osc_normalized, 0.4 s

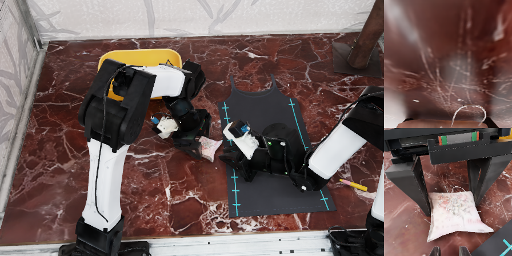R 246 11 33, 49 74 -46, 83 -56 -1, 19. L 290 72 14, -15 -35 -92, 92 -40 0, 60. Camera -315 130 883, 61 -3 -79, -5 -100 0

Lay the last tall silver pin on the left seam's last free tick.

[0.005, 0.001, 0.003, -0.004, 0.001, -0.004, 0.59, 0.000, 0.000, 0.000, 0.000, 0.000, 0.000, 0.10]
